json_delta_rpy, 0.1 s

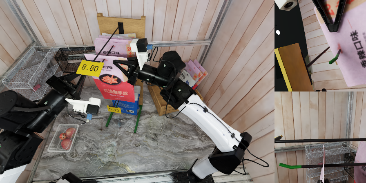R 301 35 571, 36 91 22, 93 -37 -1, 3. L 234 138 587, 77 -60 22, 39 17 -91, 2. Camera -94 -9 858, 66 -4 -75, -8 -100 -1

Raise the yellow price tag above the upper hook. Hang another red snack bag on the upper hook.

{"right": {"position": {"x": 12.9, "y": -4.0, "z": -0.8}, "rotation": {"roll": 0.6, "pitch": -0.2, "yaw": -0.1}, "grip": 0.01}, "left": {"position": {"x": 0.6, "y": -1.3, "z": -3.3}, "rotation": {"roll": -1.8, "pitch": -0.7, "yaw": 0.1}}}
